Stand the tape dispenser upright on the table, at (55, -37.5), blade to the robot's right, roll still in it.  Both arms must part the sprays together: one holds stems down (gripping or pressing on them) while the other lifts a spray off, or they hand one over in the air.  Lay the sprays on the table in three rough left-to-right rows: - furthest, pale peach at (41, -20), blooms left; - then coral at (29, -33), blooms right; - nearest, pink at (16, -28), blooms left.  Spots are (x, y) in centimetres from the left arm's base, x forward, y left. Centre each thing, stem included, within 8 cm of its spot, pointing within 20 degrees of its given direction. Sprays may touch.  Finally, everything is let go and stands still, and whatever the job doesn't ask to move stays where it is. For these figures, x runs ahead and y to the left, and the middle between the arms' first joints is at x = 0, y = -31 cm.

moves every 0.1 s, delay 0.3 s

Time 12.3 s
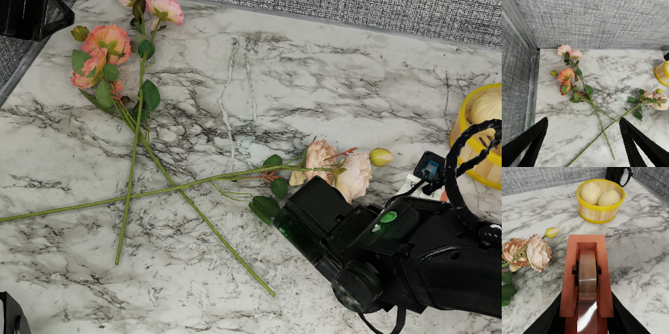C553 R547651344541565564585498447043 L432616398538570561591485460094

R482491539500467505490
R480490540501466506490
R478488541502466507490
R476487542504465508490
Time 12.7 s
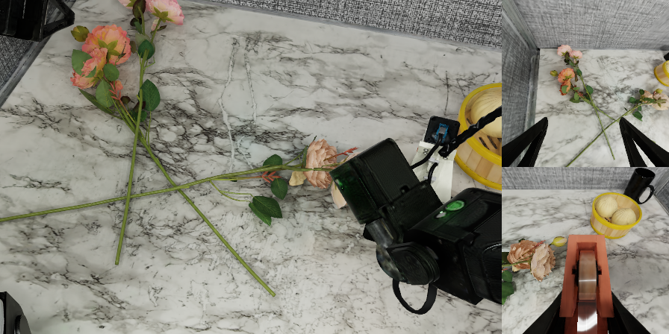C553 R552649353528567569594494468043 L432616398538570561591485460094

R473484545505464509490
R470481550507464510490
R467480554508463510490
R465483556508463511490
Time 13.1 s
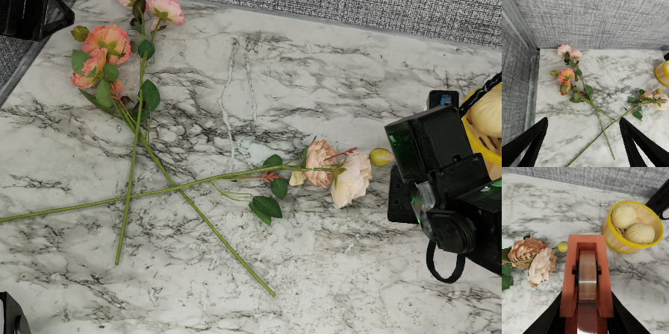C553 R555649360512572569599492491043 L432616398538570561591485460094

R465485555508462511490
R465487555509462511490
R465488553509463511490
R465490550509463510490
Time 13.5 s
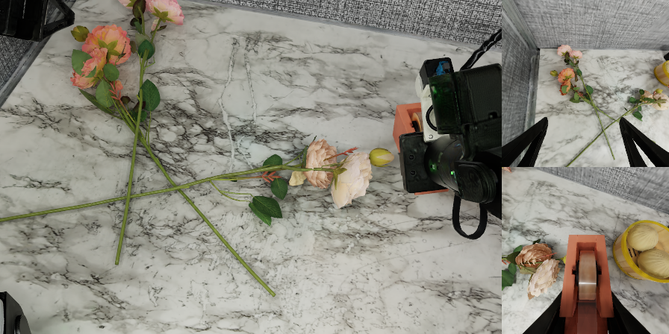C553 R554648373494574567599494515043 L432616398538570561591485460094

R466493547508462510490
R467496543507462510490
R469500539506462511490
R470503533506463511490
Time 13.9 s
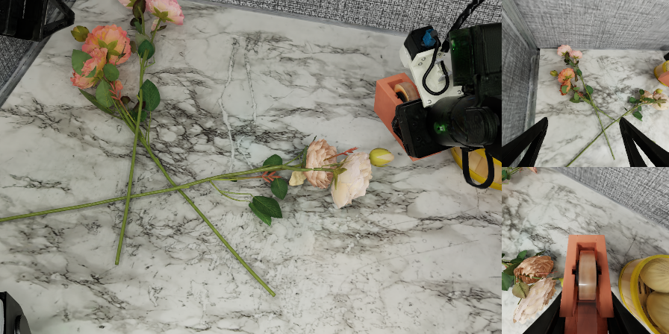C553 R552649388476574563592496539043 L432616398538570561591485460094

R471505527506463511490
R472506521505463512490
R473507517505463512490
R474509513504463513490
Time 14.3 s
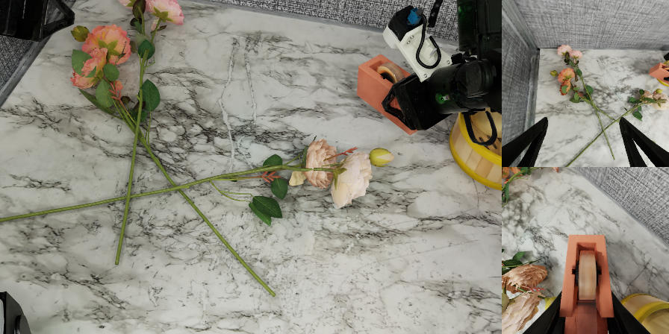C553 R551653399461574554579497561043 L432616398538570561591485460094

R476510507504465514490
R477508501503471514490
R478508495502477515490
R478505495502482515490
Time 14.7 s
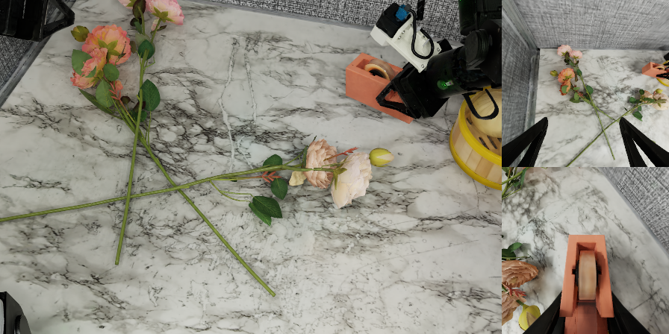C553 R550657407448575542560497580043 L432616398538570561591485460094

R478502498503485516490
R479502501504487516490
R480502502504488516490
R481503503504488516490
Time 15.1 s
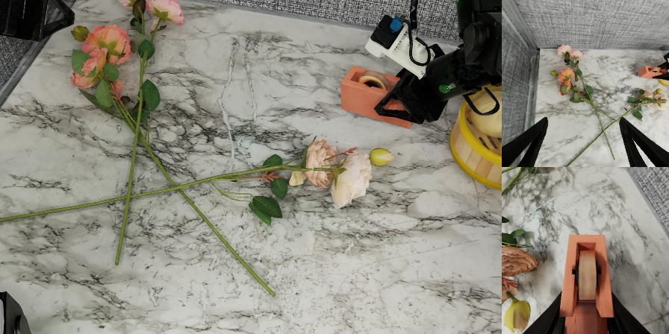C553 R549662405444576533550499587043 L432616398538570561591485460094

R482503504504489516490
R482500504504490516490
R482497503503491516490
R482494503504492516490
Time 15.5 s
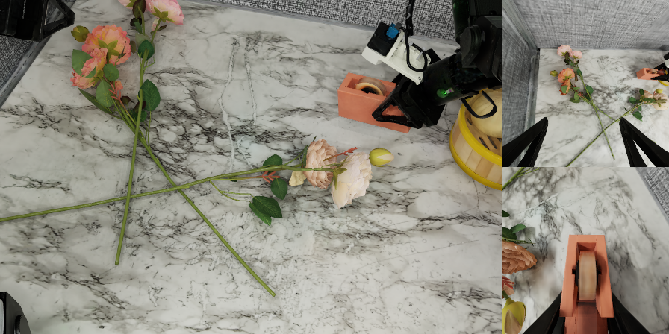C553 R549665405443576531546499589043 L432616398538570561591485460094

R481492503504492517490
R481493502503492517490
R481493502503492517490
R483493503503493516490
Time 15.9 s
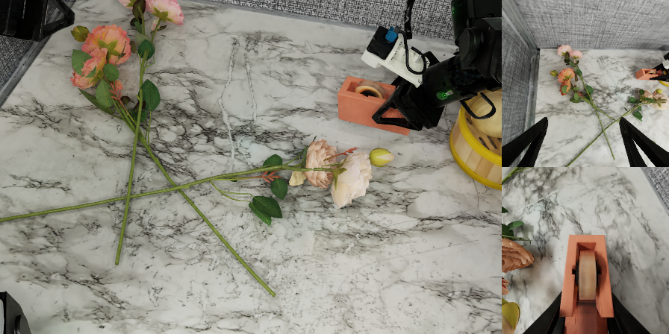C553 R549666405443576530545499589043 L432616398538570561591485460094

R484491501503494514490
R485488500503495512490
R485486498502495511490
R487488496501496509490
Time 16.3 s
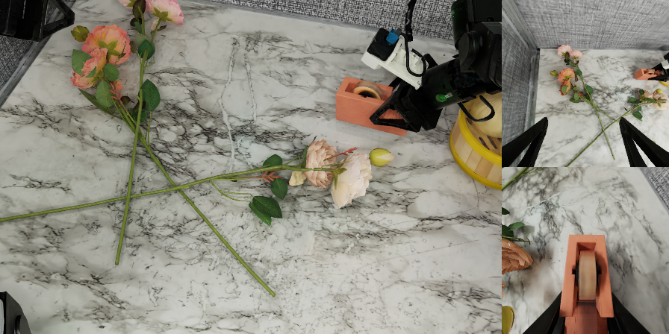C553 R548668406438573529543501590043 L432616398538570561591485460094

R490491495500497507490
R493494495499498505490
R495496495499498503490
R497498496
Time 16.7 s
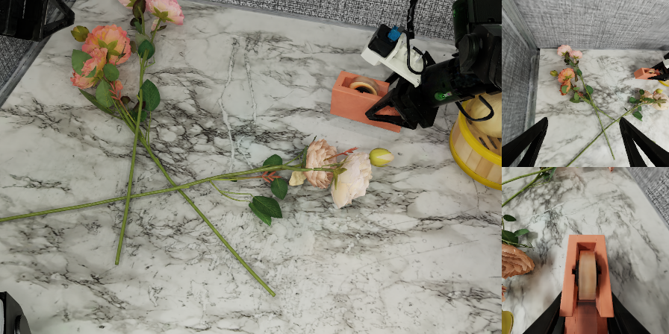C553 R545665407433568530540500591043 L432616398538570561591485460094

R499499496
R500500497
R500501497
R500500497
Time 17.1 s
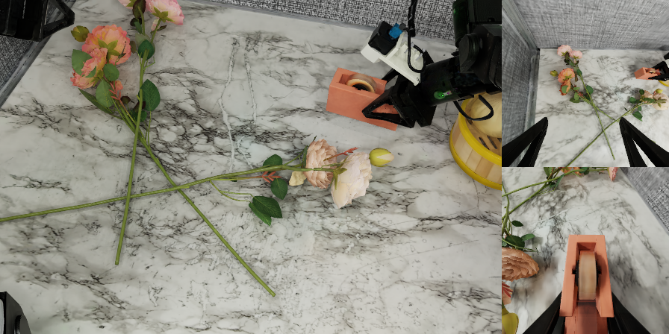C553 R544664407430565529539501592043 L432616398538570561591485460094

hold
hold
R500498500
R500498501
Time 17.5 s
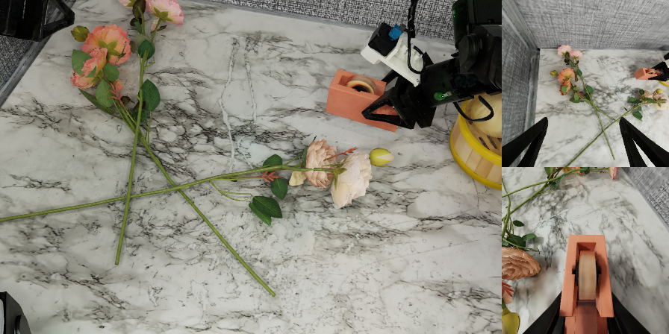C553 R544665406430566528539503592043 L432616398538570561591485460094

R501497501
R501498501
R501498501
R500503501
R500507501
R500510501
R501509503
R501508505
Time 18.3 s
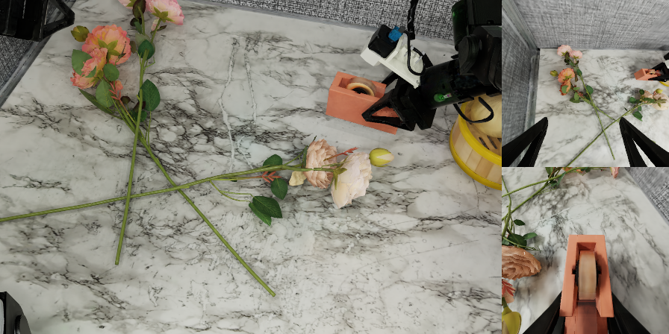C553 R544666405430566527539503592043 L432616398538570561591485460094

R501509505
R500512504
R500514503
R501512503
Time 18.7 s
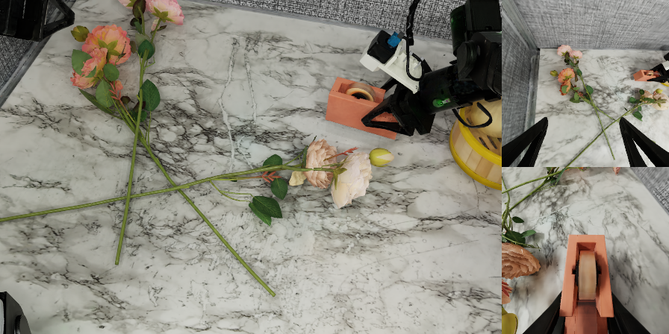C553 R544667405430566527539503592043 L432616398538570561591485460094

R501510504
R501509503
R500510502
R501510502500501500529
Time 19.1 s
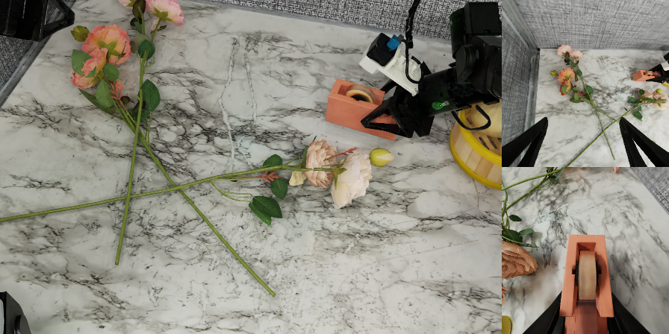C553 R544668405430566528539502592043 L432616398538570561591485460094

R501510502500501500529
R500509502499501500525
R501512498497501499500
R502513496496501498500
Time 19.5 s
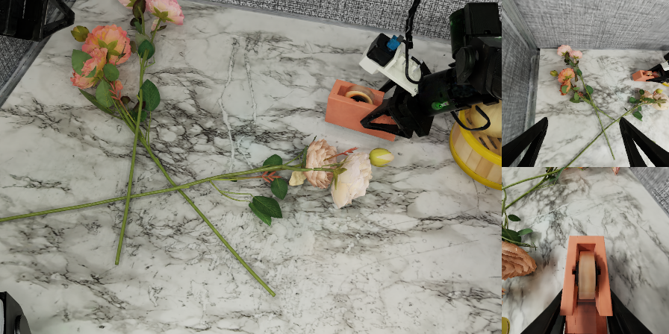C553 R544668406429564529538500592070 L432616398538570561591485460094

R503513496496501498500
R502512496496501498500
R502512496496501498500
R502512497496501498500
R502511497496501499500
R502509498497501499500
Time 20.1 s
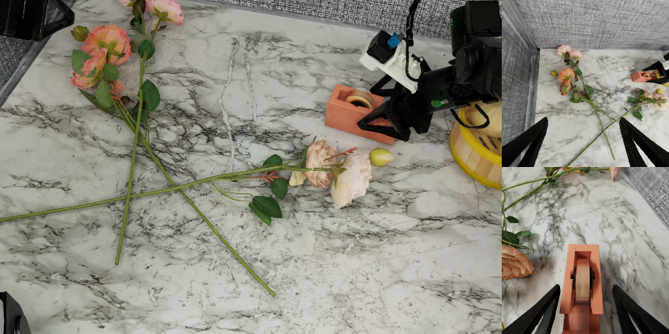C553 R544667407429564530538499592071 L432616398538570561591485460094

R501505499
hold
R500498501
R500498501
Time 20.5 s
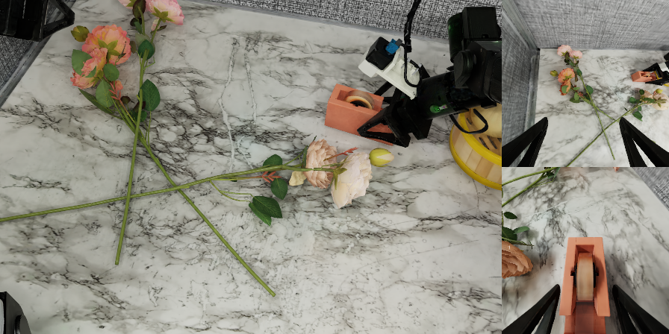C553 R544671406430566528539503592071 L432616398538570561591485460094

R500498501
R500498501
R499498501
R500498501
R500498501
R500498501
R499498501
R503489500
R506480499
R509469497
R512457497
R508448498504500500500
R501441497505500501500
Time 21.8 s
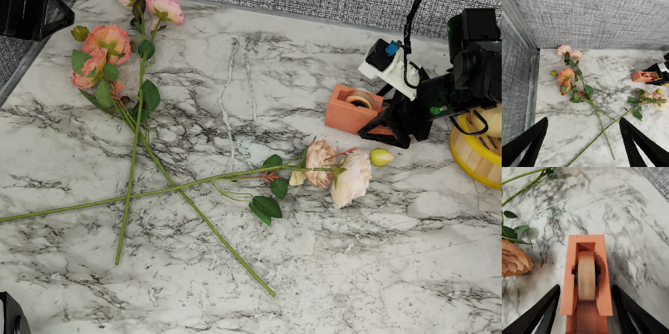C553 R545671404431567526539505592071 L432616398538570561591485460094

R484445494506501501500
R471454491505502501500
R461467488503505500494
R455477489502506500494
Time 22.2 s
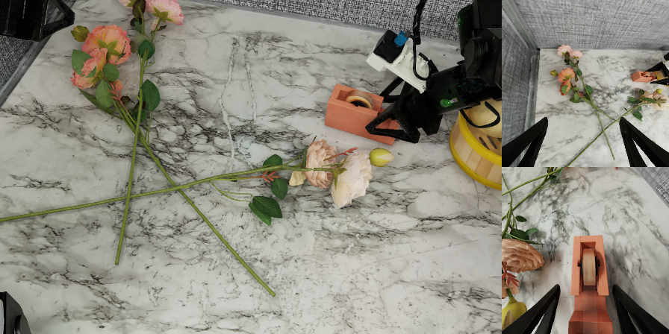C553 R547663403431567527541506591071 L432616398538570561591485460094

R457482492502510501489
R459482493502512502492
R458483493500516504487
R457483496498520506490
